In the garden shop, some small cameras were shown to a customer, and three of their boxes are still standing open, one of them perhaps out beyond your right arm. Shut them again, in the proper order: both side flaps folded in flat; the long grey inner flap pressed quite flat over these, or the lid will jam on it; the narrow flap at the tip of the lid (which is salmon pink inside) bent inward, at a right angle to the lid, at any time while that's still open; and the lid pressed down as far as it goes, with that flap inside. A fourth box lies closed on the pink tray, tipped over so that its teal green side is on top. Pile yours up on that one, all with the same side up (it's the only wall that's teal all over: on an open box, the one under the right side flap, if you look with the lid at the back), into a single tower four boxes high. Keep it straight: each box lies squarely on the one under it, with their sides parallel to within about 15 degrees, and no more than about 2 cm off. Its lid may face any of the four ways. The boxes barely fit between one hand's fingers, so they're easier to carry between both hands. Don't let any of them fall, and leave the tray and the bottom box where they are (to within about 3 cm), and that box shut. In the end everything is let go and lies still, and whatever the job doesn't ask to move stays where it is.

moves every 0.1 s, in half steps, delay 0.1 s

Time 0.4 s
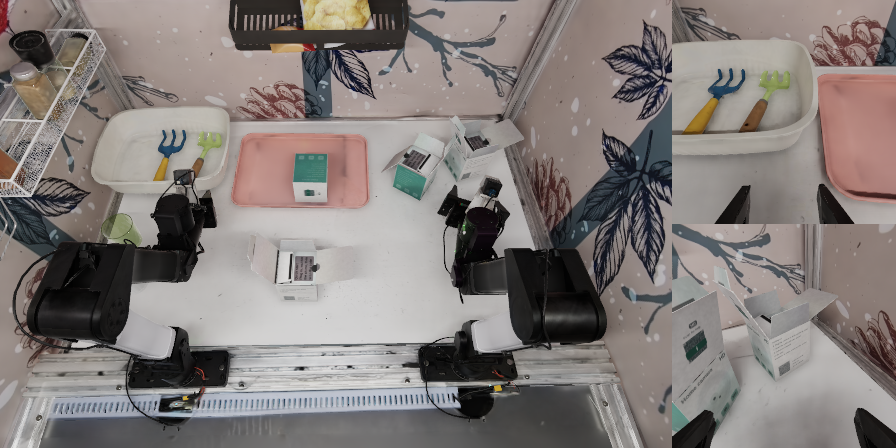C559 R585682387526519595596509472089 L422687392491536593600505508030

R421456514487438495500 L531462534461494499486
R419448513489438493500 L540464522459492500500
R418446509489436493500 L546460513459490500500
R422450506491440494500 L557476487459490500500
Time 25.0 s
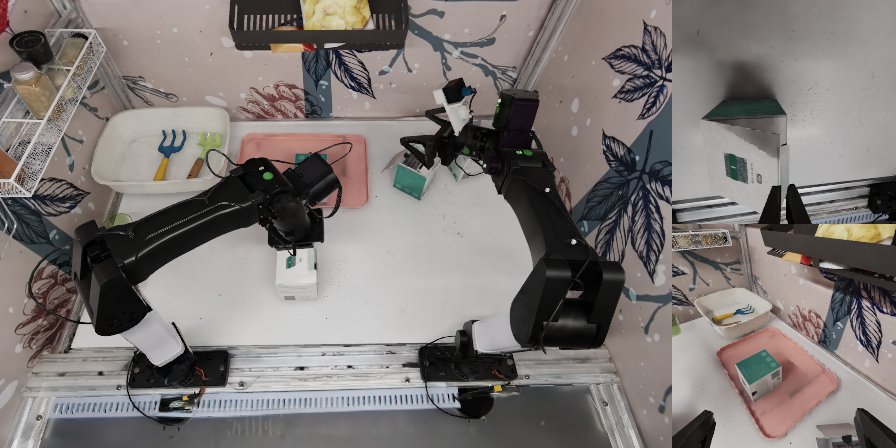C559 R542638394423528558561502579089 L489672346515598516599485502003

hold
hold
hold
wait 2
L485502494496500509540
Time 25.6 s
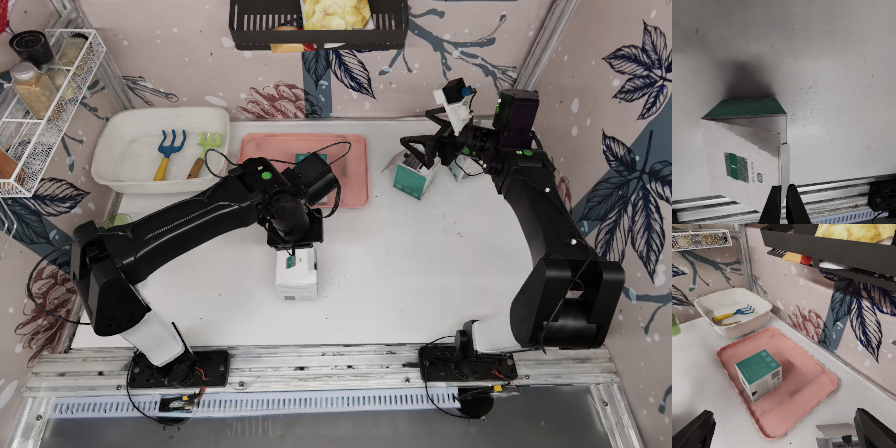C559 R542638394423528558561502579089 L489672346515598516599485501003

L466506488491500519540
L454506487488500524540
L451504490488500526540
L454502493490500524537
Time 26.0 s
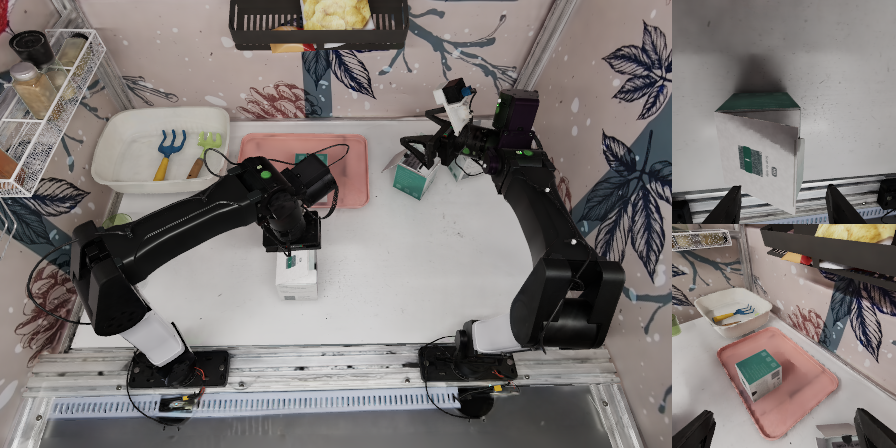C559 R542638394423528558561502579089 L485673344510599512599490502061

L456504496492500527518
L456506496492500527500
L457506498492500527500
L470526503490500526500
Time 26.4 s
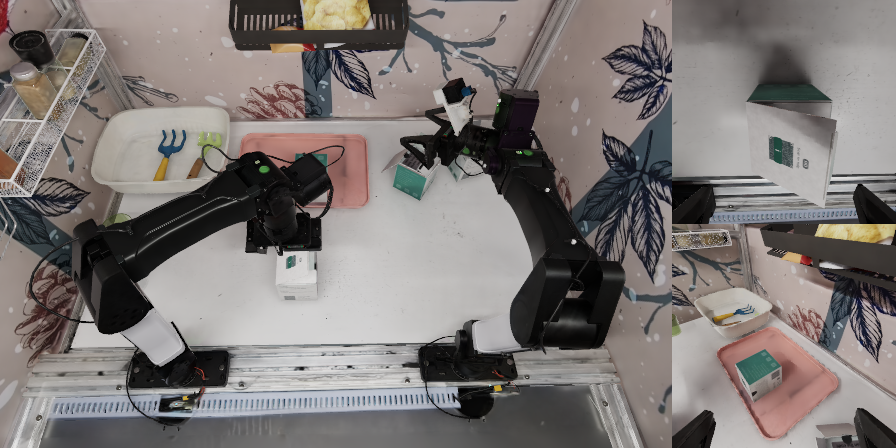C559 R542638394423528558561502579089 L479673343501600508600499502088

L482546506488500526500
L495558505488500524500
L497558503491500519500
L498552501494500515500
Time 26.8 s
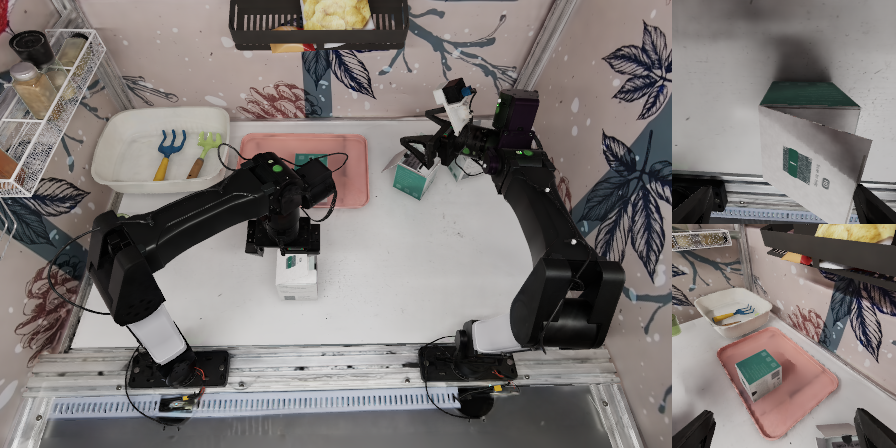C559 R542638394423528558561502579089 L478679343493600502600507502088

L496546499494500515500
L497538497494500515500
L493536496494500515500
L492532498497498512500
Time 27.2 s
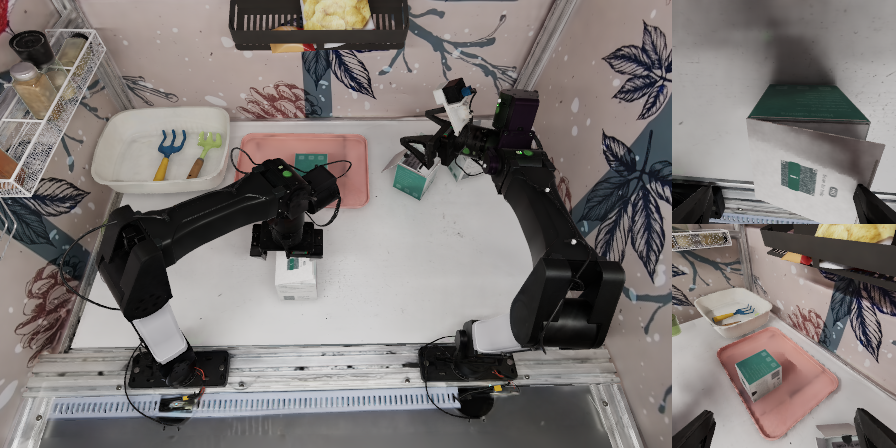C559 R542638394423528558561502579089 L478684343490600500599510502088

L492532498498498510500
L492532498498500510500
L494530499500500510500
L496526499500500510500
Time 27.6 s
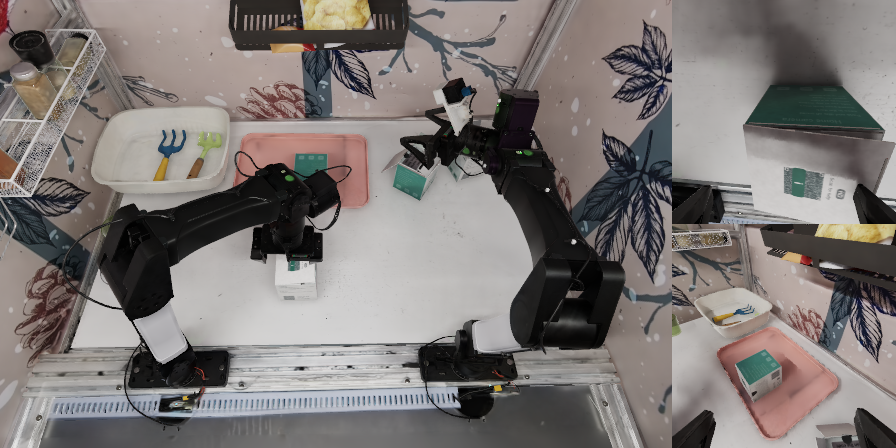C559 R542638394423528558561502579089 L478687343489599499599511502088

L496522501500498510500
L494518499498498510500
L494516499498500510500
L492516498498498510500
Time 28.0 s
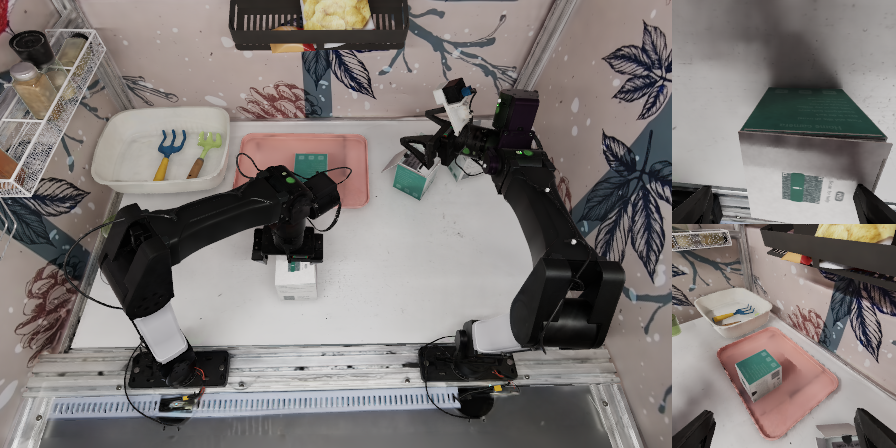C559 R542638394423528558561502579089 L478688343489599499599511502088

L493516496498498510500
L493516496498500510500
L493512496498500510500
L493508496498498508500
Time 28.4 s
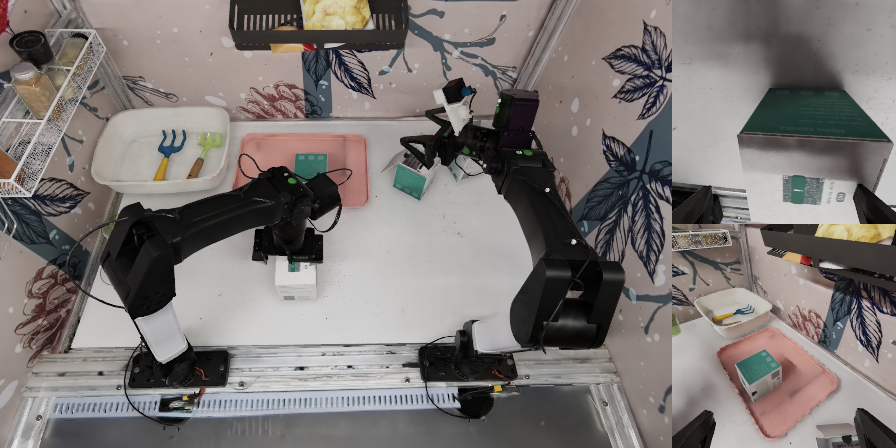C559 R542638394423528558561502579089 L478689343488599499599512502088

L493508496498498508500
L495508497498498508500
L493486494498500508500
L492464490498500508500
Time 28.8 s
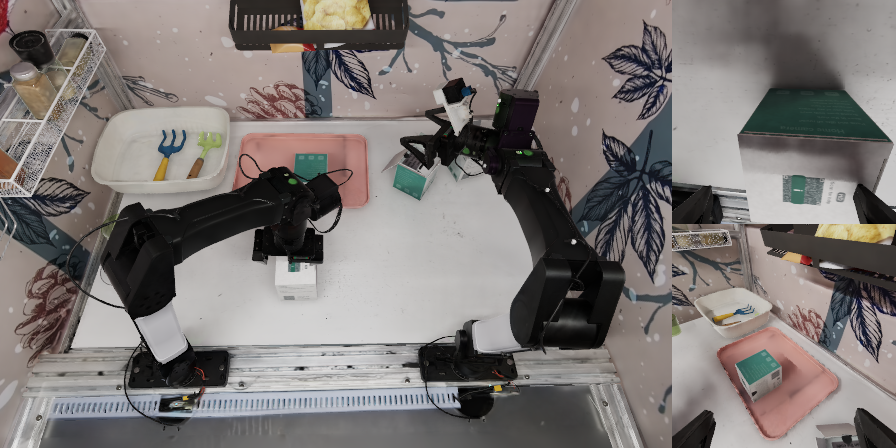C559 R542638394423528558561502579089 L478689343488599500599512502088

L511468490497500505500
L529476492
L538490497
L536498496
